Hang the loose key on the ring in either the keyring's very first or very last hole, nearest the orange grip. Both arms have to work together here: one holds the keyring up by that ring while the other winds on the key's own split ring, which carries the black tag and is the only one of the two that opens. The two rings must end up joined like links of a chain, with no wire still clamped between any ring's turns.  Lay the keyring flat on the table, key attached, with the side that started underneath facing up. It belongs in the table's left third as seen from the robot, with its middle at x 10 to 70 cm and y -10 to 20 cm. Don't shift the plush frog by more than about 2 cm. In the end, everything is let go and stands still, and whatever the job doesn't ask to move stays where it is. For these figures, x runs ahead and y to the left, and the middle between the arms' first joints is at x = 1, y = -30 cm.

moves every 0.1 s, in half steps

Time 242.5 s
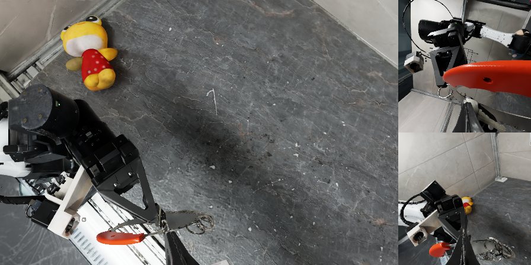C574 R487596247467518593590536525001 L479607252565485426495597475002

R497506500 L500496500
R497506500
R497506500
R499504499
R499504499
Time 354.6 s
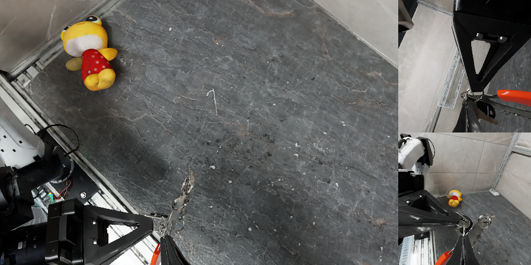C574 R485601246463522590591487540001 L479598250598497521510595469002

R507488507497516525500 L491496497
R509488508497518528500 L493498496
R510488510499516521500 L494498497
R511488511501514513500 L494498500
R513488513504512507500 L496498501
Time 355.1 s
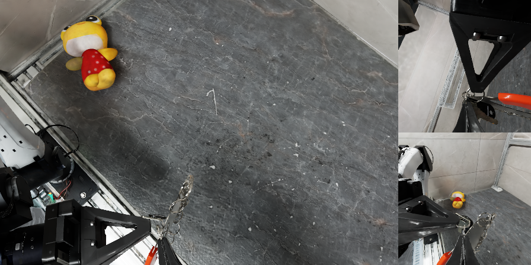C574 R484600246464521591593499537001 L479598249598497521510594469002

R514488511504512504500 L496498501
R513490513506512503500 L496498501
R514490511504510501500 L497498500
R514488511504510501500 L497500500
R514488511504510501500 L496500499
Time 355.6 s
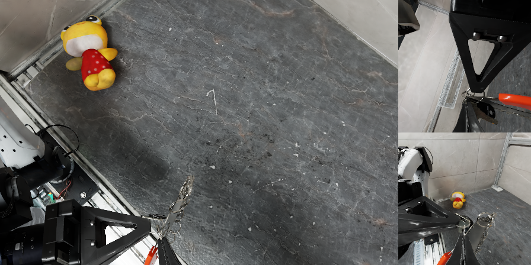C574 R484600246464521591593500536001 L479598249598497521510594469002

R514490511504510501500 L496498501
R514490511504510501500 L496498501
R514488511506510500500 L497498500
R514488511506510500500
R514488511506510500500
R514488511506510500500 L497498500
R514490511507508496500 L499500501
R516490513507506490500 L503500503
R516488513510504484500 L506502503
R516490513511502480500 L510502504
R514488511511500480500 L510504504
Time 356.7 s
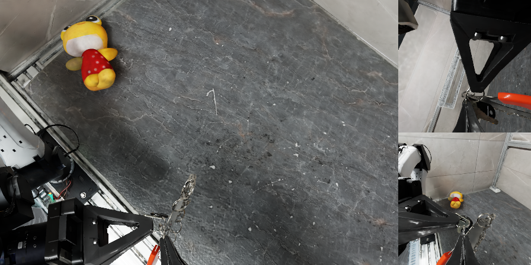C574 R485600246466521592593495536001 L480598250598497521510594468002

R510490510511498480500 L513504504
R509488508511496480500 L511506503
R507488507511492477500 L510508501
R503488506513490476500 L508510500
R501488504513488476500 L507512499
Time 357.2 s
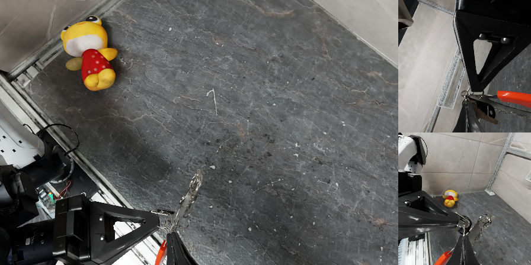C574 R487600247467521592592483537001 L481598251598496521511594467002

R500488503513486476500 L507514499
R497486503511486474500 L508518497
R494486500508488486500 L503516494
R493484499506492497500 L499514493
R490480499503496508500 L494510492
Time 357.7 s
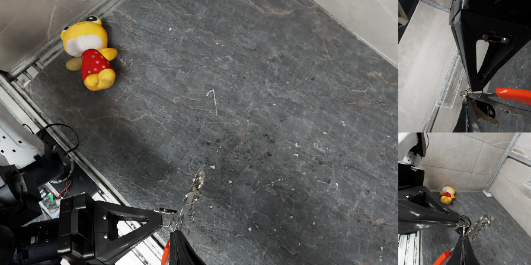C574 R488601248467523592588473539001 L482600251598496522511594466002

R490480499501498516500 L490510490
R490480499502500521500 L489510489
R492480500500504525500 L487510490
R496480501502504518500 L490510490
R499480501503504514500 L493508493
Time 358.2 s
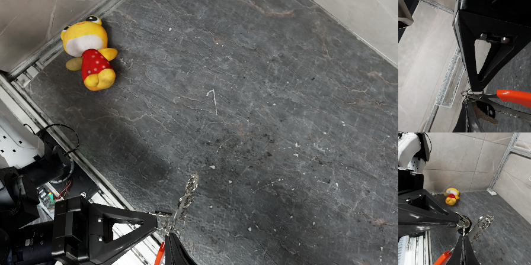C574 R486602247465523591590481539001 L481600250598496522511593465002

R501478504506504508500 L496508493
R503478506507504507500 L497508494
R503478506507504504500 L497508494
R503478506507504504500 L497508494
R503478506507502504500 L497508494
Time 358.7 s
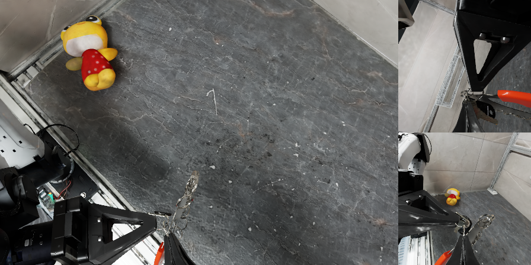C574 R486602247465523591590483539001 L480600250598496522511593465002

R503478506507502504500 L497508494
R503478506507502504500 L497508494
R503478506507502504500 L497508494
R503478506507502504500 L497508494
R503478506507502504500 L497508494
R503478506507502504500 L497508494
R503478506507502504500 L497508494
R503478506507502504500 L497508494
R503478506507502504500 L497508494
R503478506507502504500 L497508494
R503478506507502504500 L497508494
R503478506507502504500 L496508493
R503478506507502504500 L491508492
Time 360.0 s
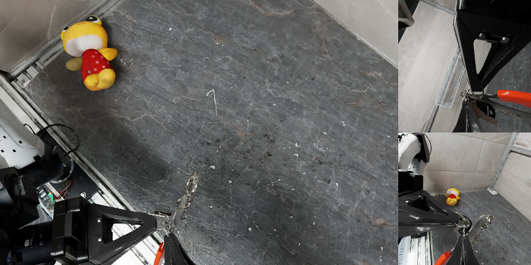C574 R486602247465523591591483539001 L480600250598496522511593466002

R503478506507502504500 L490508490
R503478506507502504500 L487508490
R506478506507504504500 L490508490
R507478507507504504500 L491508492
R509478506507506504500 L494506492
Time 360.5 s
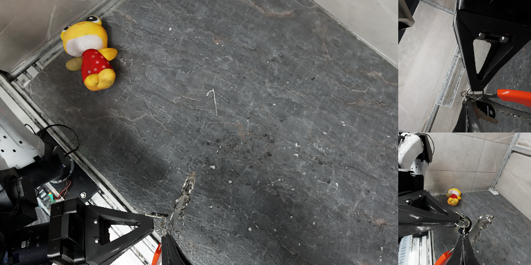C574 R485602246464523590590484540001 L479600250597496522511593466002

R510478507507506504500 L494506492
R510478507507506504500 L494506492
R510478507507506504500 L496506493
R510478507507506504500 L496506493
R510478507507506504500 L496506493
R510478507509506503500 L496506493
R510478507509506503500 L496506493
R510478507509506503500 L494506492
R510478507509506503500 L496506493
R510478507507506504500 L496506493
R510478507507506504500 L500504494
R510478507509506503500 L503500497
R510478507509506503500 L507498499
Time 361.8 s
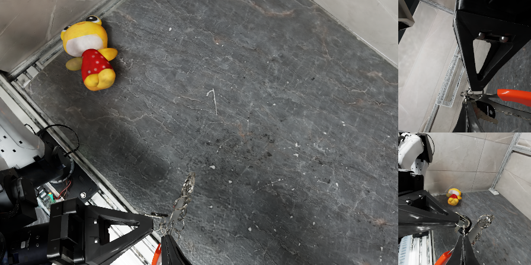C574 R485602246464523590590484540001 L479600250597496522511593466002

R510478507509506503500 L510492501
R509478508507504504500 L510488504
R506478506507502504500 L509482503
R501478504507500504500 L507480501
R497478503507500504500 L506478500
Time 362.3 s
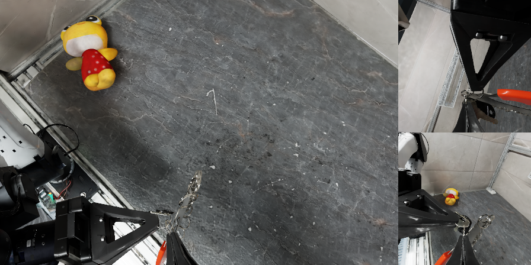C574 R487602247466523591591483538001 L481600251597497522510595469002

R497478503507498504500 L504474501
R496478501507498504500 L503470503
R494480500507498504500 L501466504494504497499
R494482500506496503500 L500464506493504496499
R494484500506496503500 L501466504491504497499
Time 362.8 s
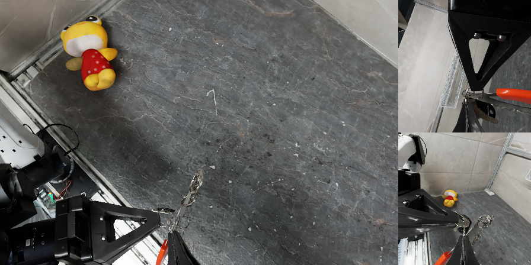C574 R487600247467521592592483536001 L482598251597498522508596472002

R493488499 L501470504490504496499
R493492499 L500474503490502496499
R493494499 L500478503490502496499
R493494499 L500476503490502496499
R493494499 L500476503491502494499
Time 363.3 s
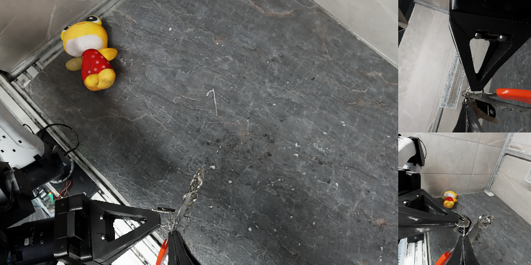C574 R488600248467520592592484536001 L482597251598499522507596472002

R493494499 L500478503491502494499
R493498499 L499482501491502494499
R493500499 L499484501493502496499
R494504497 L499488501493502496499
R494506497 L499490501494502497499
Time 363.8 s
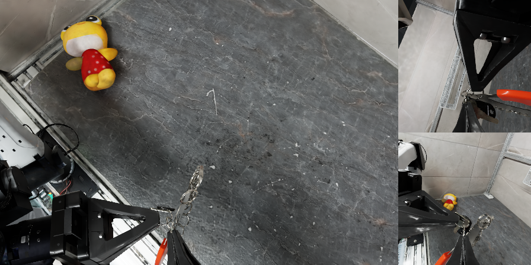C574 R487598248467518593592484536001 L482595252598498521508595470002

R494510497 L500494500
R494510497 L500496500
R494512497
R496512499
R496512499
R496512499
R496512499493500504500 L499498501
R496512499492504511500 L497498500
R496512499490506516500 L496500499
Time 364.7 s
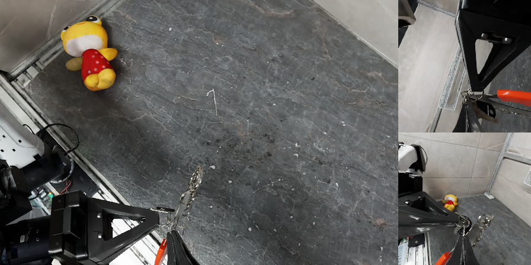C574 R487597248467517593592485536001 L482595251598498520509594468002

R496512499490506516500 L493500496
R496512499490506516500 L491500494
R496512499490506516500 L491500494
R494514500490506516500 L493500493501500499499
R493514499490504513500 L494500489503502497499
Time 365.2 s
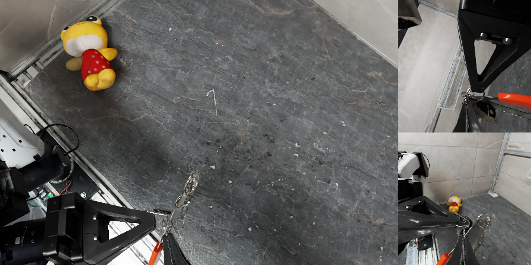C574 R486597247466516593594496535001 L481594251598497520509594467002

R494516500492500509500 L496502490504506496499
R499520501492496503500 L496506490506510494499
R499526501490492499500 L497512489507514493499
R499526501490490499500 L497512489508518491499
R501526501491490497500 L500512489510520490499
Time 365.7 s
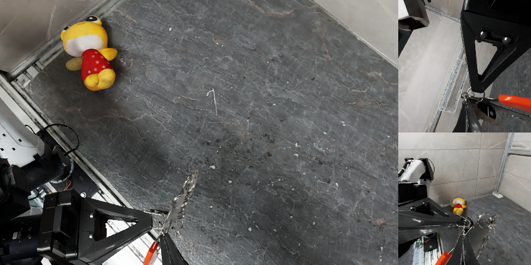C574 R485596247461515591592500539001 L480594251598493516512593466002

R503526500491490497500 L500512486511520491499
R503524500493488496500 L500512483511520491499
R503524500493488496500 L500512483511522491499
R503526500491488494500 L500514483511522491499
R503526500491490494500 L498514482513524490499
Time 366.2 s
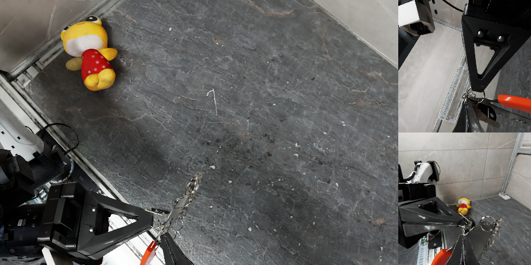C574 R485596247454515587588501547001 L480594251599487507514593467002

R503526500491490494500 L498514482513522490499
R503526500491490494500 L500516480513522490499
R507526501493492496500 L499516484511520491499
R510526504493494496500 L499516487510518493499
R509524506493498496500 L497516489510514496499
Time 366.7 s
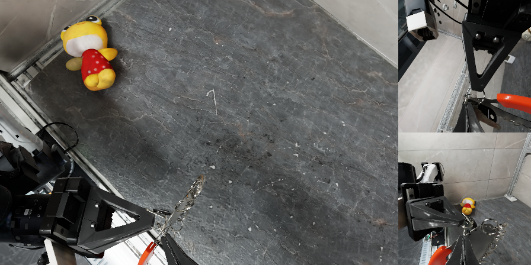C574 R486596247447515584585501553001 L480594251598482498517593468002

R509526506493500496500 L497516489508510497499
R509526506491504494500 L497516489508508500499
R510526507493504496500 L499516490508506500499
R510526507493506496500 L499516490507506501499
R510526507493506496500 L499516490507506501499
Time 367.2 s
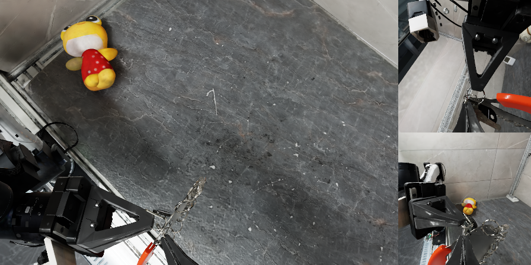C574 R486596247446515583584501555001 L480594251598481496517593469002

R510524507493506496500 L499516490507504501499
R510522507493506496500 L500514492506504500499
R510520510494506497500 L500512492506504500499
R510518510494506497500 L500510492
R509514508496506499500 L499506493
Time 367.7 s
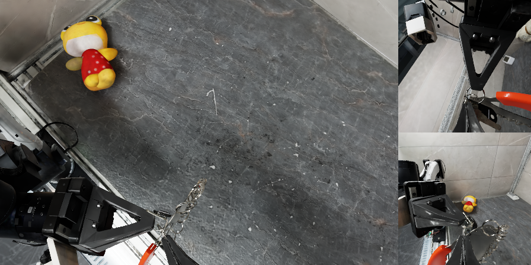C574 R486597246446517582584501555001 L480595251598481496517594471002

R509512508497506497500 L499504493
R509512508497506497500 L499504493
R509512508497506497500 L499504493
R509512508497506500500 L499504493
R509512508497506500500 L499504493
R509512508497506500500 L499502493
R509512508497506500500 L499502493
R509512508497506500500 L499502493
R509512508497506500500 L499502493
R509512508497506500500 L499502493
R509512508497506500500 L496502493
R509512508497506500500 L496504493
R509510508497506500500 L493504493
R509510508497506500500 L490502490
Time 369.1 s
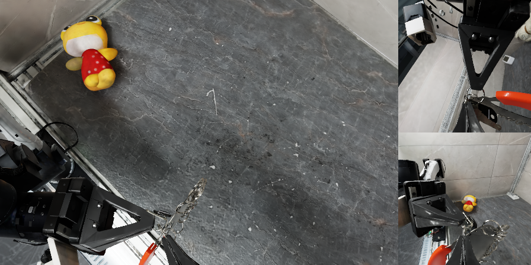C574 R486598246446518582584501555001 L480596251598481495517594471002

R509508508497506500500 L489502489
R509508508499508499500 L489502489
R510508510499508499500 L490502490
R513508510499510499500 L491502492
R514508511499510499500 L493502493
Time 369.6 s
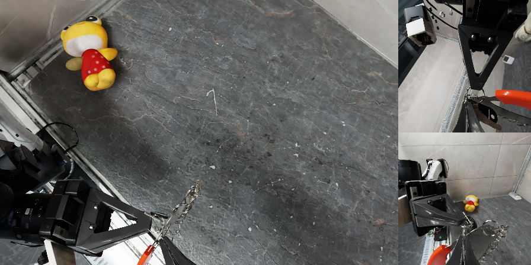C574 R485598246444518581583501556001 L479596250598481495517595472002

R514508511499510499500 L493500493
R514508511499510499500 L493500493
R514508511499510499500 L493500493
R514508511499510499500 L494500492
R514508511499510499500 L494500492
R514508511499510499500 L494500492
R514508511499510499500 L493500493
R514508511499510499500 L494500492
R514508511499510499500 L494500492
R514508511499512499500 L494500492
R514508511499512499500 L493498493
R516508513499512499500 L490496493
R514508511499512499500 L489492492
R516508513499512499500 L487488493
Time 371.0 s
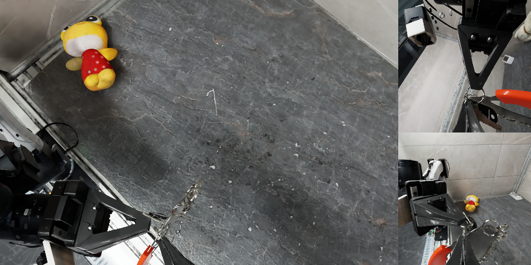C574 R485598246444518581582501557001 L479596250598482495516595472002

R516506513499512499500 L489488494
R517506514499512499500 L490488493
R518506513499512499500 L491488494
R518506513499514499500 L491488494
R520506514499514499500 L491488494
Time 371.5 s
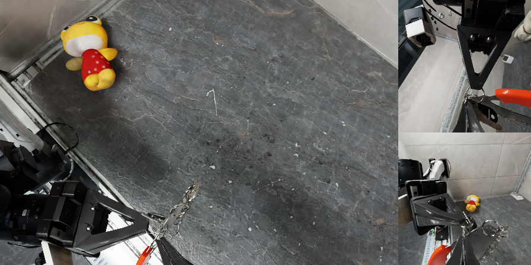C574 R484598246443518580582501558001 L478596250598482495516595473002

R520506514499514499500 L491488494
R520506514499514499500 L491488494
R520506514499514499500 L491488494
R520506514499514499500 L491488494
R520506514499514499500 L491488494
R520506514499514499500 L491488494
R520506514499514499500 L491488494
R520506514499514499500 L491488494
R520506514504510490500 L494488494
R518506513511506480500 L494488494
R518506513514502474500 L494488494
R520506514515500473500 L494490494
R520506514515500473500 L494490494
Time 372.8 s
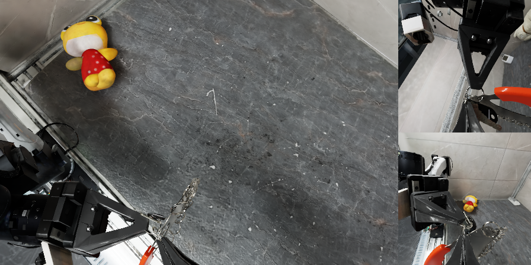C574 R484598246442518579579490561001 L478596250598482495516595473002

R520504514515500473500 L494490494496504499499
R520502514515502473500 L494490494494504497499
R520502514515502473500 L494490494494504497499
R520502514515502473500 L494490494494504497499
R520500514515500473500 L496490496494504497499
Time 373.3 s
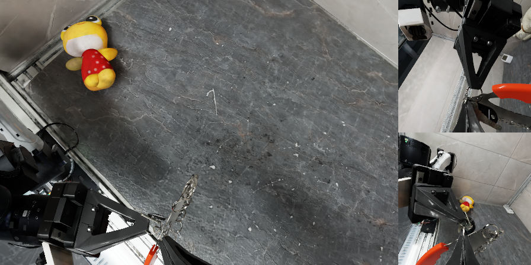C574 R485599246440518578573474563001 L478597250598483495515595474002

R521500515514502474500 L496490496494504497499
R523498517513504476500 L496490496493504496499
R520496517508506483500 L496488496493504496499
R520496517503508489500 L496488496493504496499
R520496514501510493500 L494488494493504496499
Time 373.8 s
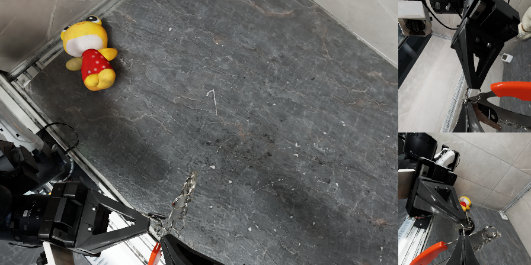C574 R485599246438519576566461564001 L479597250598483495515595474002

R520498514499512496500 L494488494493504496499
R520498514499512496500 L496490493493504496499
R520498514497512497500 L496490493493504496499
R520498514497512497500 L496490493493504496499
R518498513497512497500 L494488494493504496499
R518500513497512497500 L494490494493504496499
R518498513497512497500 L494490494494504497499
R520498514497512497500 L496490493494504497499
R518500513497512497500 L496490493494504497499
R518500513497512497500 L496490493494504497499
R518500513497512497500 L496490493494504497507
R518500513496512499500 L496490493494504497500
R518500513496512499500 L496490493494504497500
R518500513496512499500 L496490493494504497500
R518498513496512499500 L496490493494504497500
R518500513496512499500 L496490493494504497500
R518500513496512499500 L496490493494504497500
R518500513496512499500 L496490493494504497500
R518498513496512499500 L496490493494504497500
R518500513496512499500 L496490493494504497500
R518498513496512499500 L496490493494504497500
R518498513496512499500 L496490493494504497500
R518500513496512499500 L496490493494504497500
R518500513496512499500 L496490493494504497500
R518500513496512499500 L496490493494504497500
R518498513496512499500 L496490493494504497500
R518500513496512499500 L496490493494504497500
R518500513496512499500 L496490493494504497500
R518498513497512497500 L496490493494504497500
R518500513496512499500 L496490493494504497500
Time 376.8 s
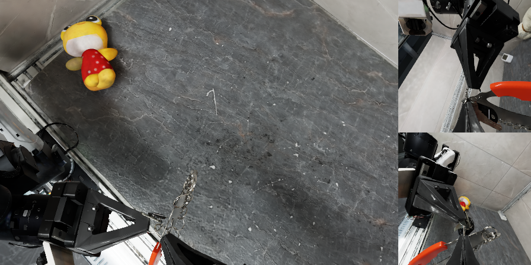C574 R485598247438519576566460564001 L479597250598483496515595474002

R518500513496512499500 L494492494494504497500
R518500513496512499500 L491494497494504497500
R518500513496512499500 L492496500494504497500
R518500513496512499500 L490496501494506497500
R518498513499512499500 L489496503494504497500
R520496511499512499500 L489496503494504497500
R520496511499514499500 L492496503494504497500
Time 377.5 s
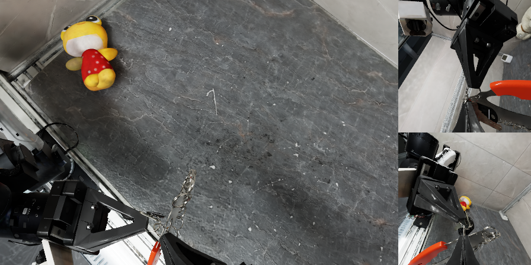C574 R485599247437519575565460565001 L478598250598483495515595474002

R520496511499514499500 L492494503493502496500
R523494511499514499500 L493494504494502497500
R523494511499514499500 L493494504494502497500
R523494511499514499500 L493494504493502499500
R523494511499514499500 L493492504493500499500
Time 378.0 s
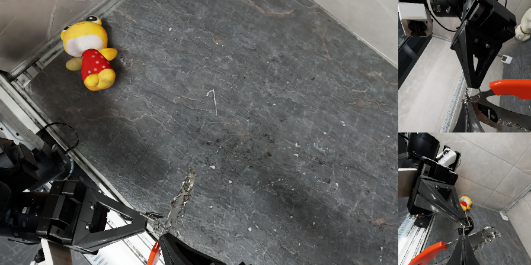C574 R485599247437520575565460565001 L478598250598482493515595474002

R523494511499514499500 L496494504493500499500
R523494511499514499500 L496492504493500499500
R523494511499514499500 L496492504493500499500
R523494511499514499500 L496492504493500499500
R516494507499510499500 L496494507493498499500
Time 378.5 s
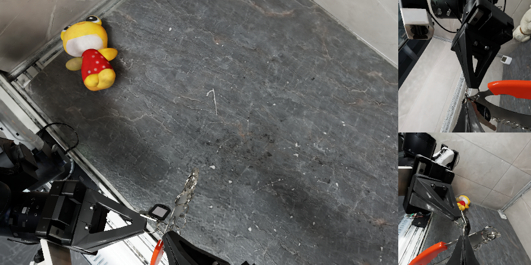C574 R486599247438520576566460564001 L478598250598482493515595474002

R516494507499510499500 L496494507493498499500
R516494507499510499500 L496492507493498499500
R516494507499510499500 L496494507493498499500
R516494507499510499500 L496492507493498499500
R516494507499510499500 L496494507493498499500
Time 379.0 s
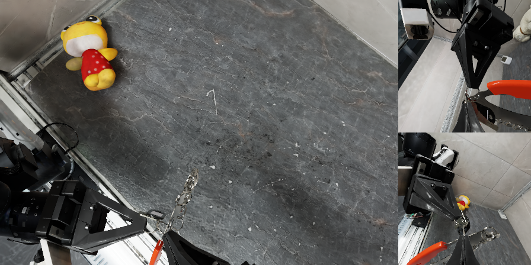C574 R486599247438520576566460564001 L478598250598482493515595474002

R516494507499510499500 L496494507493498499500
R516494507499510499500 L496492507493498499500
R516494507499510499500 L496494507493498499500
R516494507499510499500 L496494507493498499500
R516494507499510499500 L496492507493498499500
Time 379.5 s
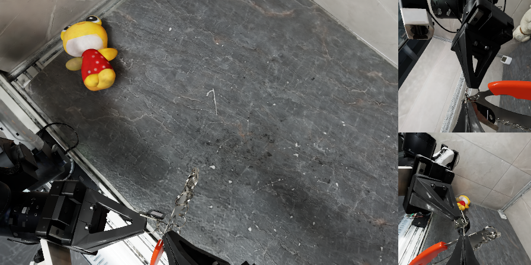C574 R486599247438520576566460564001 L478598250598482493515595474002

R516494507499510499500 L496494507493498499500
R516494507499510499500 L496494507493498499500
R516494507499510499500 L496494507493498499500
R516494507499510499500 L496492507493498499500
R516494507499510499500 L496494507493498499500
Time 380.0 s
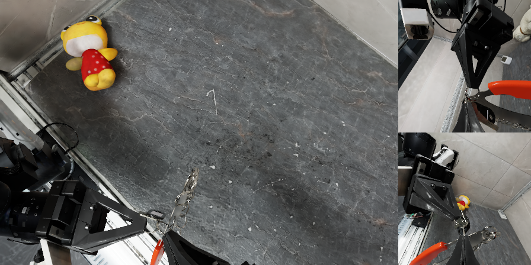C574 R486599247438520576566460564001 L478598250598482493515595474002

R516494507499510499500 L496494507493498499500
R516494507499510499500 L496492507493498499500
R516494507499510499500 L496492507493498499500
R516494507499510499500 L496494507493498499500
R516494507499510499500 L496492507493498499500
R516494507499510499500 L496492507493498499500
R516494507499510499500 L496492507493498499500
R516494507499510499500 L496494507493498499500
R516494507499510499500 L496494507493498499500
R516494507499510499500 L496492507493498499500
R516494507499510499500 L496494507493498499500
R516494507499510499500 L496494507493498499500
R516494507499510499500 L496492507493498499500
R513494507496508504500 L497492500494506494500
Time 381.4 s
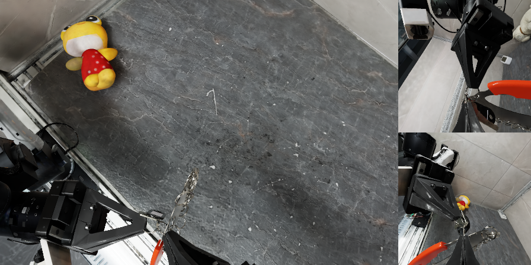C574 R486599247438520576566460564001 L478598250598482493515595474002

R510494504493504507500 L500490494497514492500
R510494504490504513500 L501490493499518490500
R509494503489502514500 L501490490499520490500
R506496503487500516500 L500490489499520490500
R503496503487498516500 L500490486499522490500
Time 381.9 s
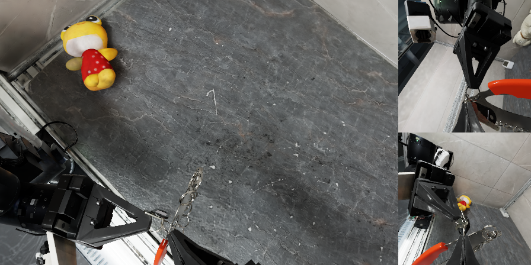C574 R487599248438519576569466564001 L479598250597479486517595475002

R500496503487496516500 L500488486500522489500
R497496503487494516500 L499488484500524489500
R493496501487494516500 L498488482501524490500
R492496500487492516500 L497488480501526490500
R489496497487490516500 L496490479503526489500
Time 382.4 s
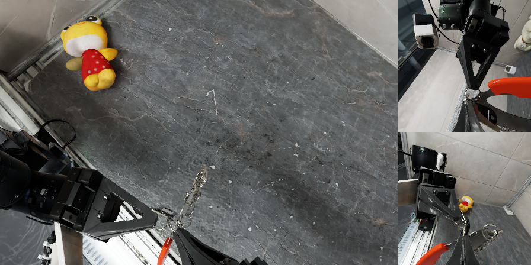C574 R489599248437518576571473565001 L481597251595476480519595475002

R486500497485488516500 L494492477503528489500
R484500496485486516500 L491492477503528489500
R484498496485486516500 L490490476503530489500
R483496494486486514500 L487486476501530487500
R483496494486486514500 L486484477501530487500
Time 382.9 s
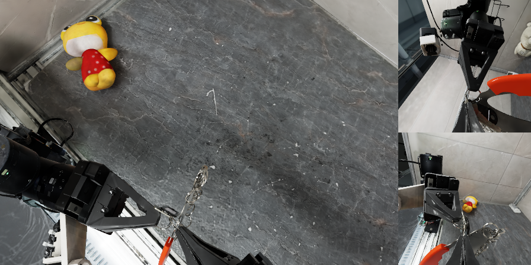C574 R490599249435518573571482568001 L481598251591473470521595477002

R482498493486484514500 L486484477501530487500
R483498494485484516500 L486484477504530487500
R482498493485484516500 L484484479503530486500
R482498493486484514500 L483482477503530486500
R482498493486484514500 L483482477503530486500
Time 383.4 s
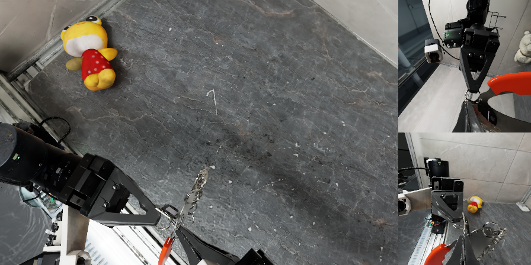C574 R490599249432518571570490571001 L481598252588471462522595478002

R482498493486484514500 L483482477503528486500
R483498494485486513500 L487484482504526487500
R482500496485486513500 L490486484503524489500
R482500496487486510500 L490488484501520490500
R482504493489486509500 L489490480501518493500
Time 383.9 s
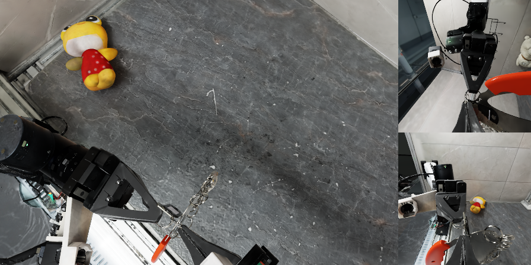C574 R490598249430517569570496572001 L482597252584469455524595479002

R480504492490486507500 L487490479500516494500
R480504494492488506500 L489490480500514494500
R480504494492488506500 L489490483500512494500
R483504494492490503500 L489492483500512494500
R486506497493492501500 L493494484500512497500
